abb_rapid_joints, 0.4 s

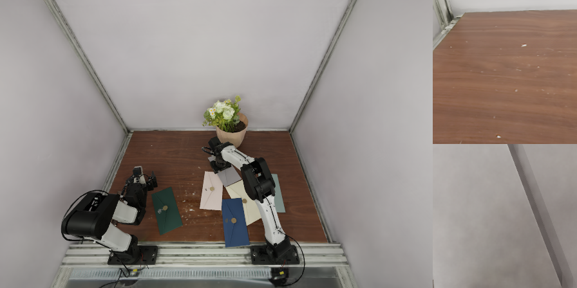R joints 29 132 104 -49 4 2, 428 -77 17, 17 3 -99, 44 -90 5, 55. L joints -5 92 9 70 -18 2, 350 327 95, 95 22 -23, 21 -97 -9, 91. Camera -107 -60 903, 63 0 -77, 0 -100 -1
T_ROB_R: MoveAbsJ [28.7,131.6,104.0,-49.4,4.1,2.1], vmax, fine, tool0;
T_ROB_R: g_MoveTo 55.2;
T_ROB_L: MoveAbsJ [-5.2,91.9,8.7,70.1,-17.9,1.6], vmax, fine, tool0;
T_ROB_L: g_MoveTo 91.4;

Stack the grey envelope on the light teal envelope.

T_ROB_R: MoveAbsJ [28.2,129.1,109.1,-57.7,4.4,2.0], vmax, fine, tool0;
T_ROB_R: g_MoveTo 50.9;
